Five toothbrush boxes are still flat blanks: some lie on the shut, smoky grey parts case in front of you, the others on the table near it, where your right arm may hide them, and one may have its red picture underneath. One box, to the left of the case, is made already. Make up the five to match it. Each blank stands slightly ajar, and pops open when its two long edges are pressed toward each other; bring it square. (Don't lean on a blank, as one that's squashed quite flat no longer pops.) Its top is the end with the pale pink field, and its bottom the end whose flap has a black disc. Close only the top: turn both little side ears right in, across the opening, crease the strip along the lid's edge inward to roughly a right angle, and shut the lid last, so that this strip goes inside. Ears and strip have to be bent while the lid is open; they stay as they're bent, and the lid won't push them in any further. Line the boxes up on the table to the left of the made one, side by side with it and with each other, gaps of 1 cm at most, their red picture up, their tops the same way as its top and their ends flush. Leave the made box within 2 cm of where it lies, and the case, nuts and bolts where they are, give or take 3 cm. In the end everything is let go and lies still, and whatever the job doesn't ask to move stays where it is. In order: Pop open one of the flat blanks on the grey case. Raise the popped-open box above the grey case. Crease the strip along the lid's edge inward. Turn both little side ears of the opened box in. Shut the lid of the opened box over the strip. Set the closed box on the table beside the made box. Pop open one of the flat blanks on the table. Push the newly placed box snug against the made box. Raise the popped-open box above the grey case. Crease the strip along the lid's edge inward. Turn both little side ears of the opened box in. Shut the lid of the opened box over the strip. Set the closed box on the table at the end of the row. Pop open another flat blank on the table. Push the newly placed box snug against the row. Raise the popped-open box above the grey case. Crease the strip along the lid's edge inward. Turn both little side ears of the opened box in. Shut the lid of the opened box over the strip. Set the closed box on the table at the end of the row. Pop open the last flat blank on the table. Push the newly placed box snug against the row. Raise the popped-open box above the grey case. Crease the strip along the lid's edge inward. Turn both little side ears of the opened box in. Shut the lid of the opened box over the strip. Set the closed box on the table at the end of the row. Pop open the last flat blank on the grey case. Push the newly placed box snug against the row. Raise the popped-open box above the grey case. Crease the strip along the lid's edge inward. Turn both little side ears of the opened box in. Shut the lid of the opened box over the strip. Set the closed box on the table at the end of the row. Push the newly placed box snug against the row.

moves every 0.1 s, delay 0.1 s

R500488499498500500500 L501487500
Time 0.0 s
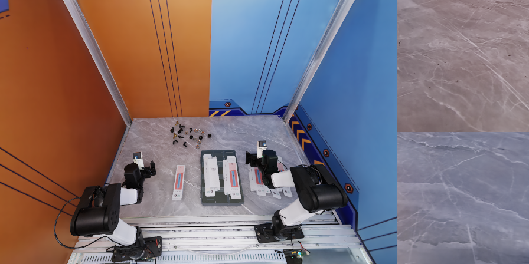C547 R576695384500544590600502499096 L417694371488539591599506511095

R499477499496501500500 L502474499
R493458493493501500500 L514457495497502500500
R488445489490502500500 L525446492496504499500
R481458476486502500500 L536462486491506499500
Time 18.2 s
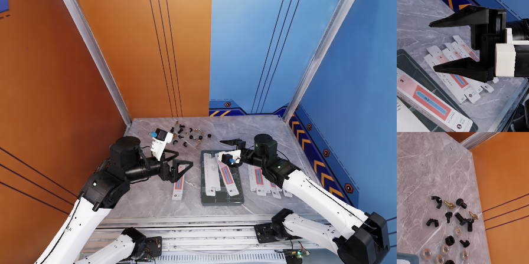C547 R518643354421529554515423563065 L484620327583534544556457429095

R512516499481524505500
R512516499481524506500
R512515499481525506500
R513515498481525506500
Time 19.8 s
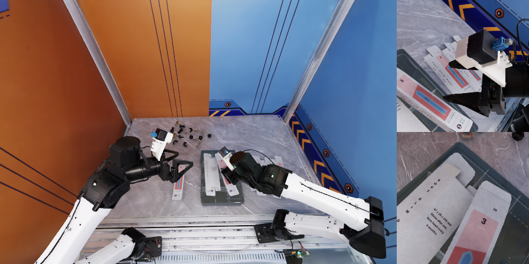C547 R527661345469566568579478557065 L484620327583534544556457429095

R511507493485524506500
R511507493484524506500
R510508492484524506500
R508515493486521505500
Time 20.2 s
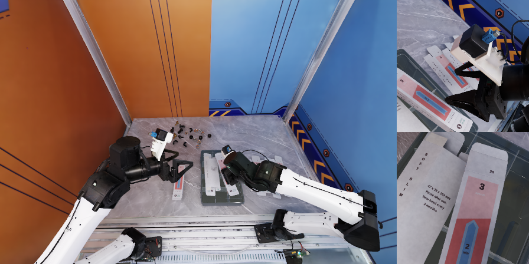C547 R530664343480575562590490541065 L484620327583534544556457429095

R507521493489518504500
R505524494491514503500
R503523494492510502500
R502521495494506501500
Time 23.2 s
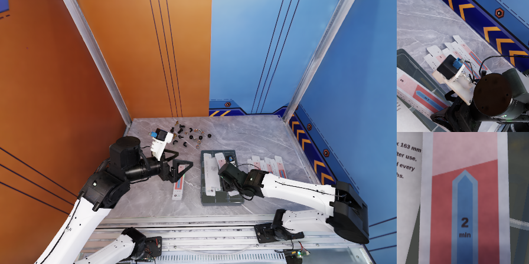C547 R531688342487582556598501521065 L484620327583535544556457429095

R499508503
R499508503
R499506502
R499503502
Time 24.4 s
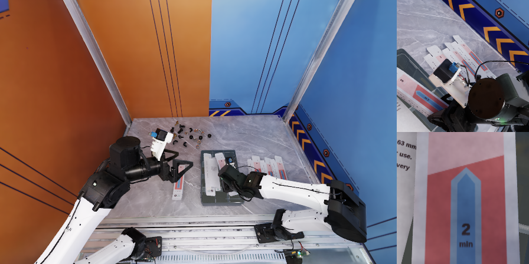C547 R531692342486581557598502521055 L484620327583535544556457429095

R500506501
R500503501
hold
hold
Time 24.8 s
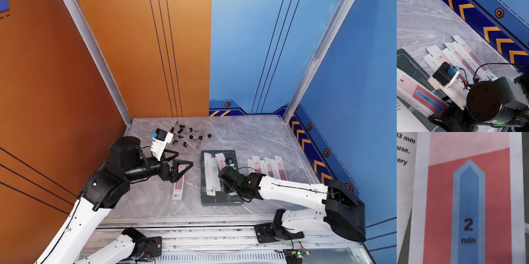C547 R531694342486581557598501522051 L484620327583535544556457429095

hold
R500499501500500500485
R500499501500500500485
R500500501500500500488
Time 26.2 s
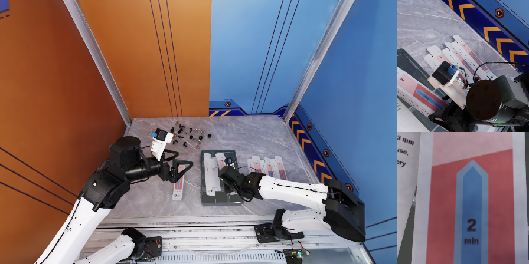C547 R531692343486581557597500523048 L484620327583535544556457429095

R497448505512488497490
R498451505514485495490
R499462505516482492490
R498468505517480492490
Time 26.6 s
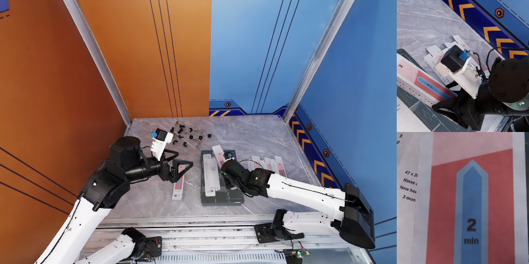C547 R529679344480575563594497533048 L484620327583535544556457429095

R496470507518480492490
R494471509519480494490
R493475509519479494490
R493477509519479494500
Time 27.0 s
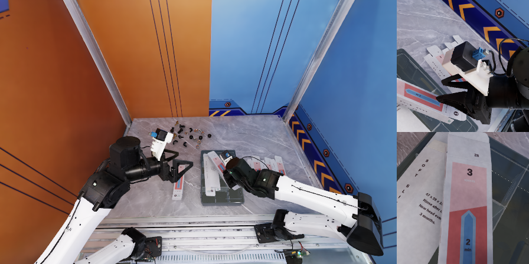C547 R528671346472566569585484550037 L484620327583535544556457429095

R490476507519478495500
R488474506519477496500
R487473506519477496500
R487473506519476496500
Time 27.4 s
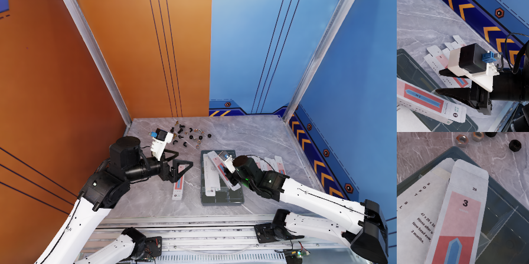C547 R527666349463557573573469561036 L484620327583535544556457429095

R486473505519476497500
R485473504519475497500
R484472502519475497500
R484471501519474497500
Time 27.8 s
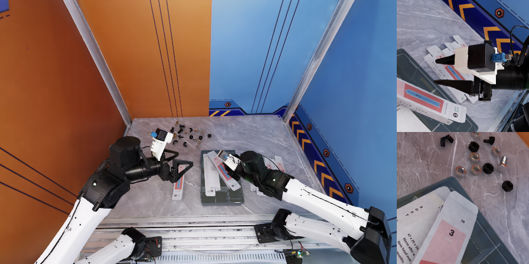C547 R526660353453549573558455568036 L484620327583535544556457429095

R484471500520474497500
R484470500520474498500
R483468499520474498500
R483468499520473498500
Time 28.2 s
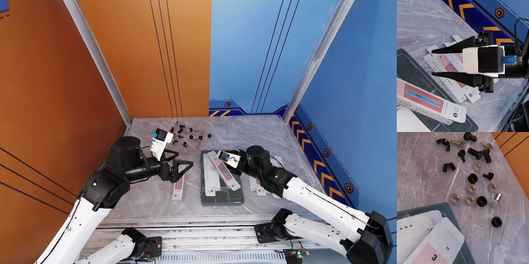C547 R524655355441541569541442570036 L484620327583535544556457429095

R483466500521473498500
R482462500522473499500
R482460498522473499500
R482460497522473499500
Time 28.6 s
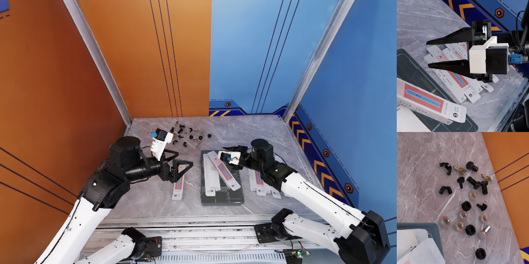C547 R522651358429536561523430568036 L484620327583535544556457429095

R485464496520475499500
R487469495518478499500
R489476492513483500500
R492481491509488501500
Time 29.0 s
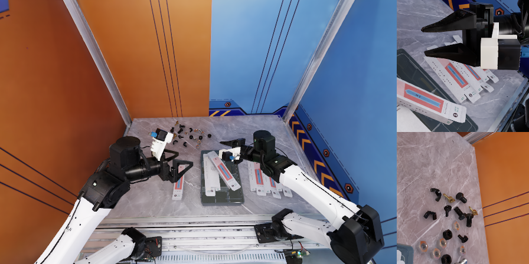C547 R519644359420530551508420559036 L484620327583535544556457429095

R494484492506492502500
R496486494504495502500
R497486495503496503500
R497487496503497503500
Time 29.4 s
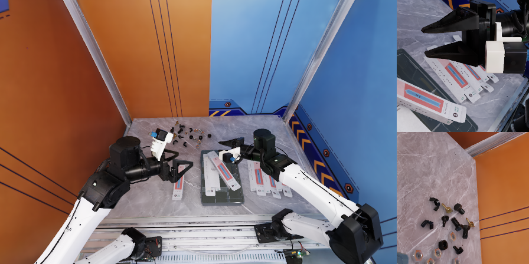C547 R518643358417529547504418557036 L484620327583535544556457429095

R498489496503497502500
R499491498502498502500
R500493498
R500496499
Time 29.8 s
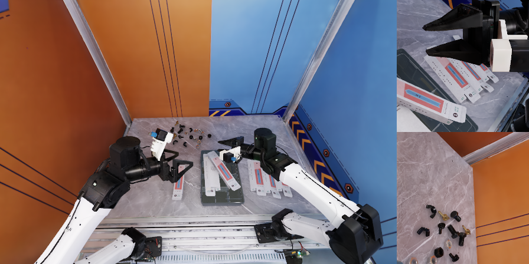C547 R517641358415527546504417555036 L484620327583535544556457429095

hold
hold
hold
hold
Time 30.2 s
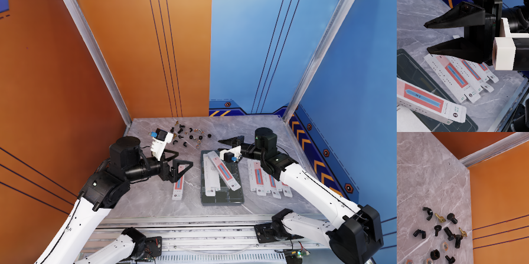C547 R517640357415525546504416554036 L484620327583535544556457429095

hold
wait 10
R502504499496504500529
R503507498493507500529
R506511497487513501516
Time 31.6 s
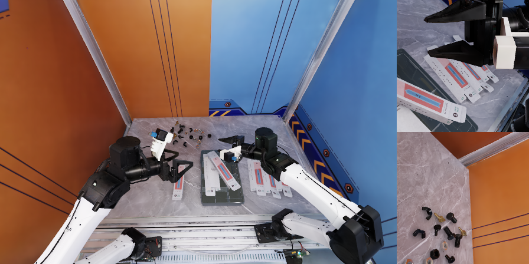C547 R517639358415525547506417555057 L484620327583535544556457429095

R507517495483516501500
R509522496479519501500
R511525497477521501500
R512526498476522501500
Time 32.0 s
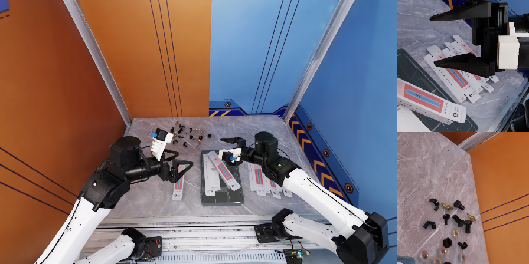C547 R518641355421529554516424563065 L484620327583535544556457429095

R513527498476522501500
R514527498476523500500
R514526497477523500500
R514525497477523500500
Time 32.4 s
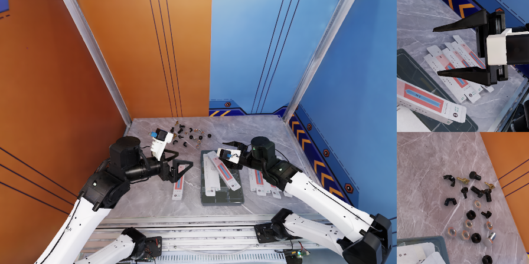C547 R520646353431539561530439573065 L484620327583535544556457429095

R515520497478523501500
R515516497479523502500
R514512497480523502500
R513512496480523502500
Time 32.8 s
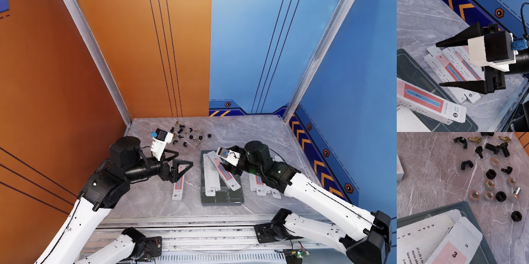C547 R523653351443551564546456577065 L484620327583535544556457429095

R513515496479523501500
R513517496479523501500
R513517495479523501500
R513516494479522501500
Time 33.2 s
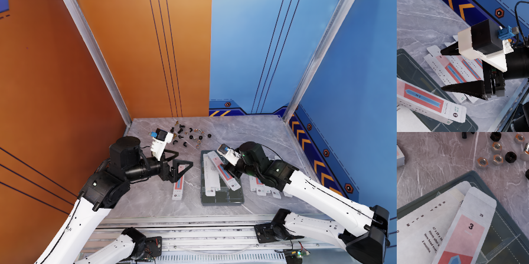C547 R526657349454562563562473573065 L484620327583535544556457429095

R513515493479522501500
R513515493480522501500
R512516492480521501500
R511523492482519500500
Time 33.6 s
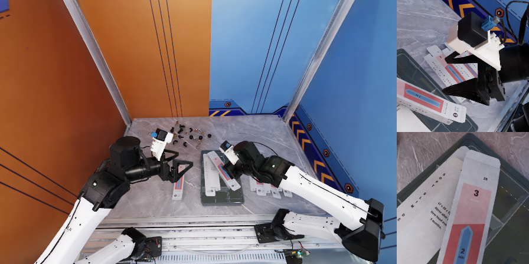C547 R528661348464573558577489563065 L484620327583535544556457429095

R510527493484516500500
R509529494487513499500
R507526495490510499500
R506526495493506498500
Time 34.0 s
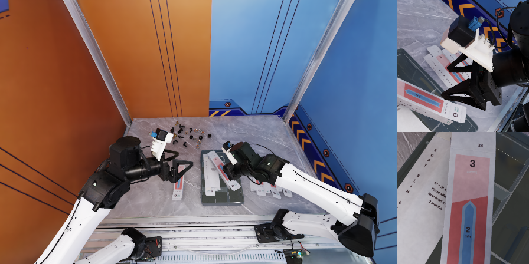C547 R530667346470580552586499551065 L484620327583535544556457429095

R505523496495503497500
R503520498497502497500
R501516500
R500514501
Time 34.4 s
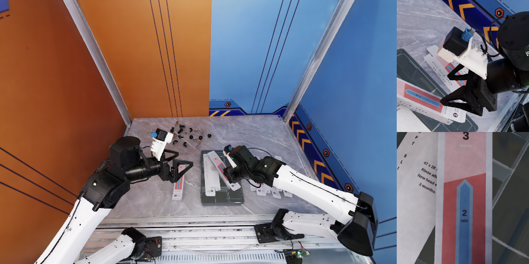C547 R532673345473583549588501547065 L484620327583535544556457429095

R500514501
R500514501
R500512501
R501510501
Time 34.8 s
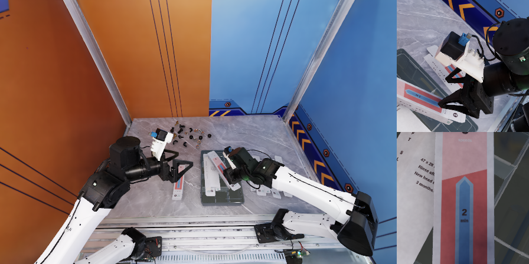C547 R532675345473583549588501547065 L484620327583535544556457429095

R501508501
R501506500
R501506500
R501506500
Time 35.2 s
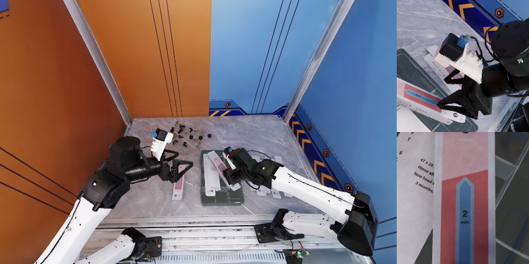C547 R531676345473582550588501547065 L484620327583535544556457429095

R502506500
R502506500
R502504500
R501502500
hold
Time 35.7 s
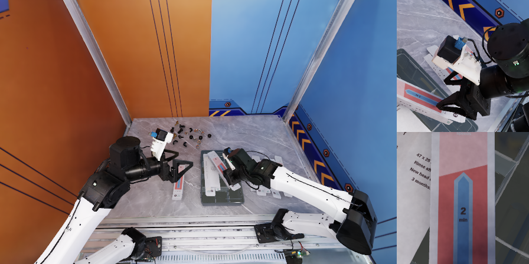C547 R532677345474583549589500546065 L484620327583535544556457429095

hold
hold
hold
R498507503500500503500
R497514506500499506500
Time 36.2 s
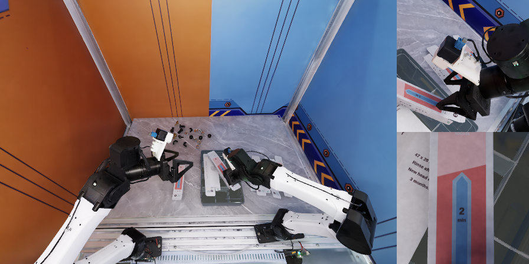C547 R532678345474583549589500546065 L484620327583535544556457429095

R495520508500499509500
R492519510501499511500
R488514510502498511500
R487510509502498510500
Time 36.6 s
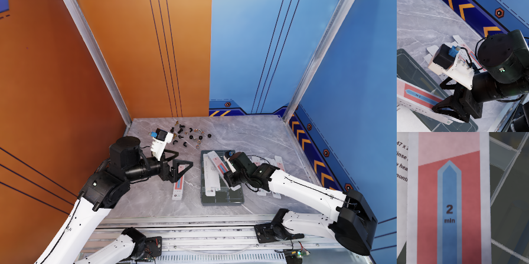C547 R533686346472583549589503545065 L484620327583535544556457429095

R488503507502498508500
R492505505501499505500
R495506504501499504500
R497509503
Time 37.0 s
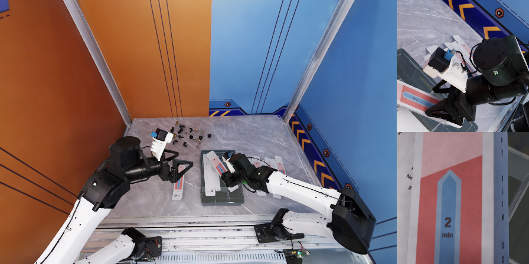C547 R530688347466580550588508547065 L484620327583535544556457429095

R499510502
R501512501
R502513501
R503513500
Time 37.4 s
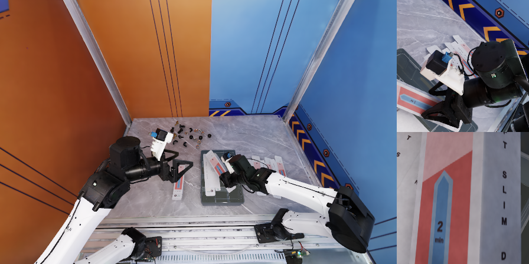C547 R528690348462578550587511548065 L484620327583535544556457429095

R504510500
R503504501
R500499503
R500498503
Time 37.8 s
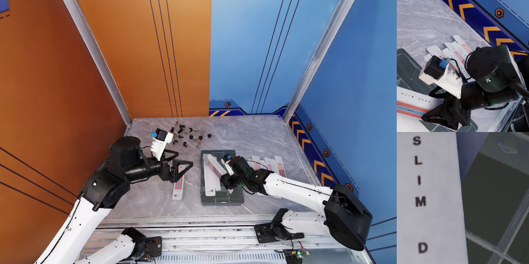C547 R529693347464580549587510548065 L484620327583535544556457429095

R500498503
R500499502
R500499502
hold
hold
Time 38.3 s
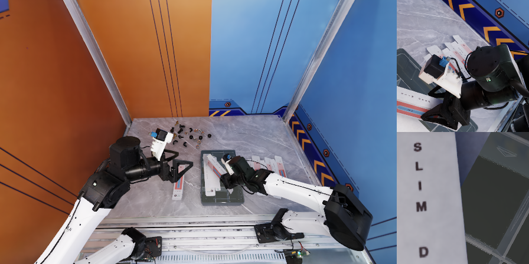C547 R529693348464579550587510548065 L484620327583535544556457429095

hold
hold
hold
R498497498498496501460
R495493497497492501460
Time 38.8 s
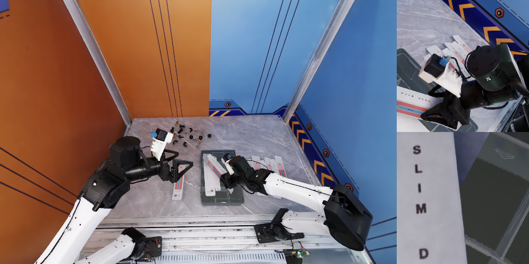C547 R529693348464579550587510547056 L484620327583535544556457429095

R493490495497489502479
R489486494496486503500
R489486495497488503500
R490487496498491503500
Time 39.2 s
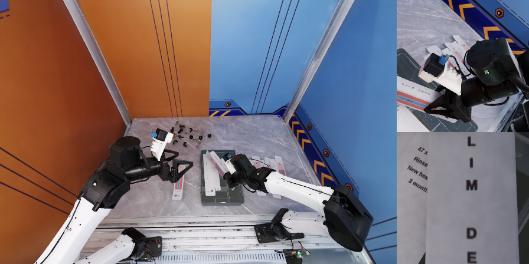C547 R529692348460580545584512553029 L484620327583535544556457429095

R492491496499494502506
R494493496499496501500
R495493498500497501500
R495493498500497501500
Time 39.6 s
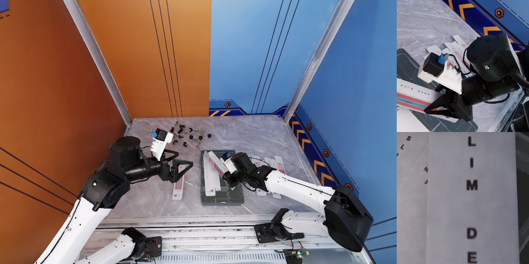C547 R528691347458580542582513556029 L484620327583535544556457429095

R495493499
R496494500
R498496500
hold
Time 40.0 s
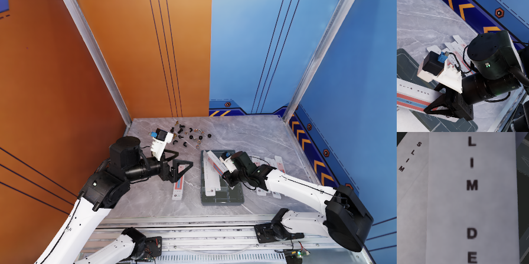C547 R527690347456580542581514558029 L484620327583535544556457429095

hold
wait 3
R500498500499504502500
R500496500498508504500
R500496500496513507500
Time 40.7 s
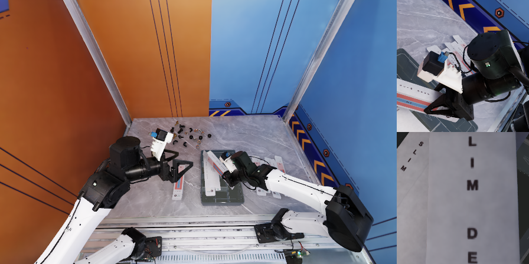C547 R527689347456580541581515557029 L484620327583535544556457429095

R500496500495517508500
R500499500494520509500
R501502501494522509500
R502504502494524509500
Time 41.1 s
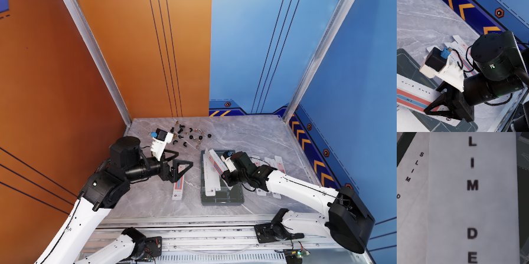C547 R526688346455579543586523546029 L484620327583535544556457429095

R503505503494524509500
R504507502494525509500
R504509502494525509500
R505511502494523509500
